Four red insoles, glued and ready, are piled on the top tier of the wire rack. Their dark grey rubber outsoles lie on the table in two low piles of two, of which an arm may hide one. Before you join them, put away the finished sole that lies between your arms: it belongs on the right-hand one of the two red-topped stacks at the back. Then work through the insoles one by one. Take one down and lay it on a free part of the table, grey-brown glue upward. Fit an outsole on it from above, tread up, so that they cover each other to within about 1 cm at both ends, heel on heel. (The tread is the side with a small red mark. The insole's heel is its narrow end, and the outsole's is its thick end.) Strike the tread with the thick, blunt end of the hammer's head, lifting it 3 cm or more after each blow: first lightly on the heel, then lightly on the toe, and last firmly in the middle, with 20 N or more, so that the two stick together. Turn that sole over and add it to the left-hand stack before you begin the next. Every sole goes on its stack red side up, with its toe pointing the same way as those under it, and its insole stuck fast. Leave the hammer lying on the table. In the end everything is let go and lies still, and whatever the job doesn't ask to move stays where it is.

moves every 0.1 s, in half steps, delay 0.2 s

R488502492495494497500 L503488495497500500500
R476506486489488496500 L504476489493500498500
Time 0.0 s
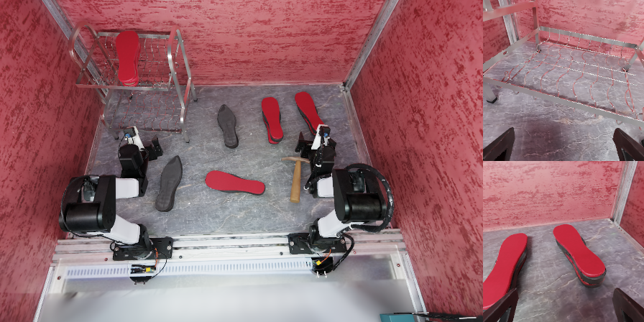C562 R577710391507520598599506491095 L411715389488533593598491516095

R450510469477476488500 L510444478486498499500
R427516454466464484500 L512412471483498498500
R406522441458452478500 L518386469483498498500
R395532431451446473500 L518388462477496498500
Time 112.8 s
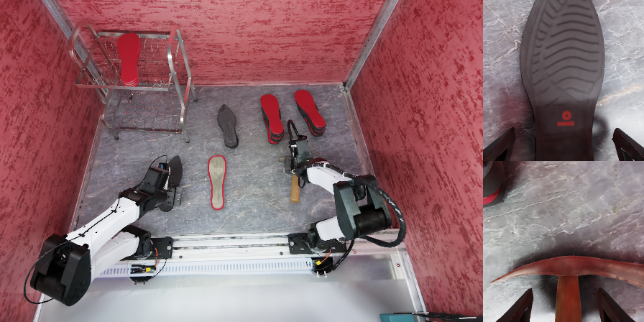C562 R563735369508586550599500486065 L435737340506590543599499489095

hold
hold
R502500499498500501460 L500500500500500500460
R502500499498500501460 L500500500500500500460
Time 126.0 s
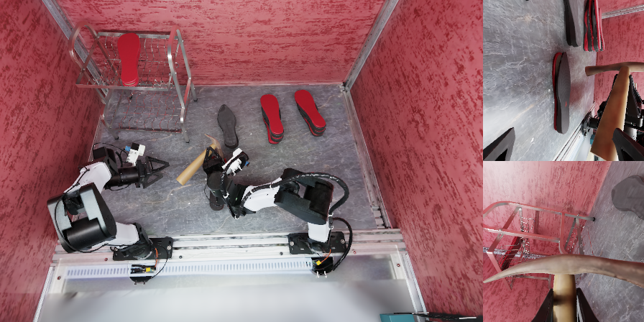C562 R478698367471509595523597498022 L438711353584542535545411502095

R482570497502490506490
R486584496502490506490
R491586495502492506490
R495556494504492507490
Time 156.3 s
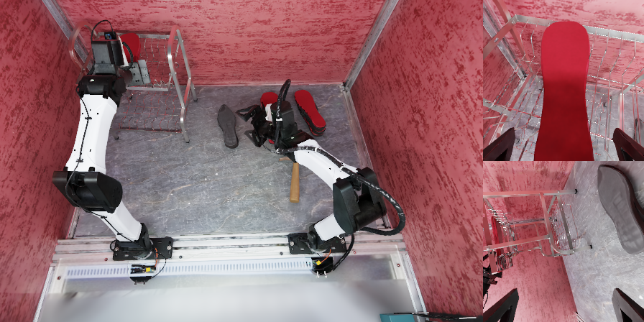C562 R505686387426540554529592472094 L414653416484556581598500519095

R449434480505484543500 L500508503
R464448488509488529500 L501506502
R474464493511490519500
R479474497512492514500
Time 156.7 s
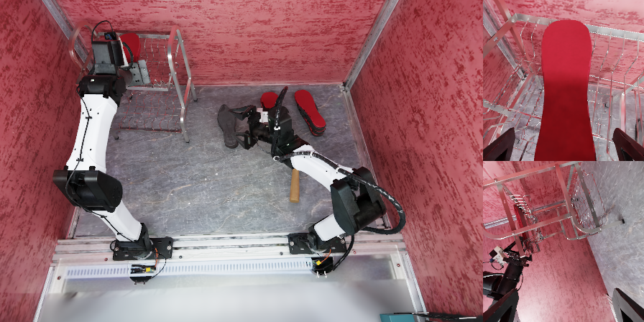C562 R497679382416524548507594467094 L414654416484557581598500519095

R482478497513492510500
R482482497512494508500
R483482498514494507500
R484486500512494505500
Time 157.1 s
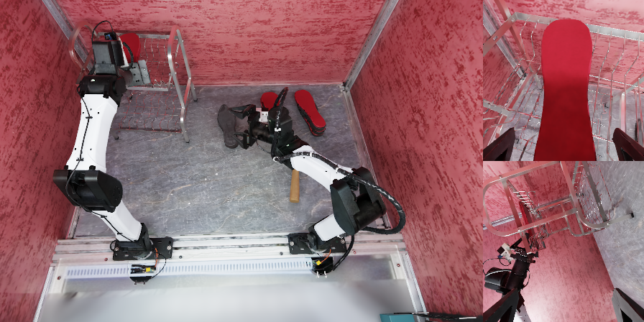C562 R496677382414520548503594466094 L414654416484557581598500519095

R490488503509496505500
R494492502507498502500
R497492503506498501500
R498494501
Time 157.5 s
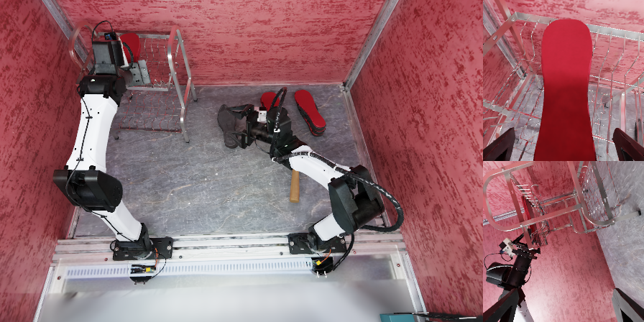C562 R495676382413517546502595469094 L414654416484557581598500520095

hold
hold
hold
L500500500500500500460
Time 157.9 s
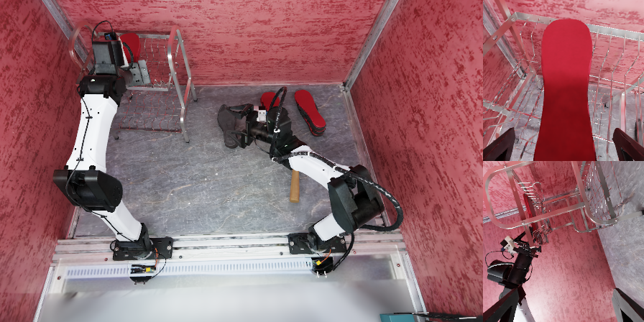C562 R494676382412515546502596471094 L414654416484557581598500520095

L500502500500500500460
L500502500500500500460
L500500500500500500478
L500498500501500502484
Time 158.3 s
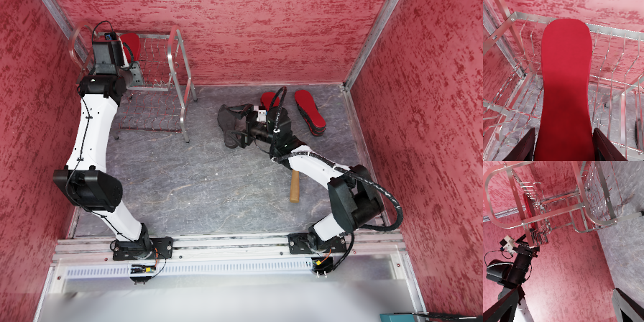C562 R494676382412516546502596472094 L414655416484557581598500519053

L499498498501500502485
L499498498501500502485
L500498497500500500486
hold
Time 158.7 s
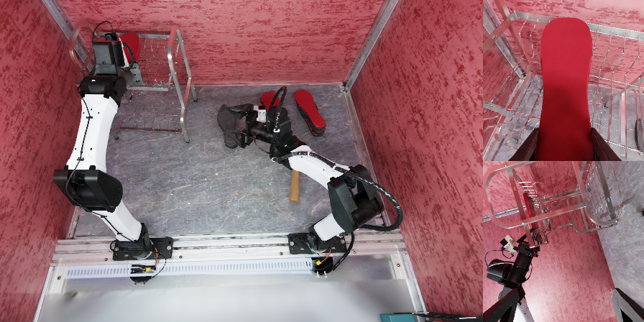C562 R494675382412515546502596472094 L414655417484557581598500519049

hold
hold
hold
hold
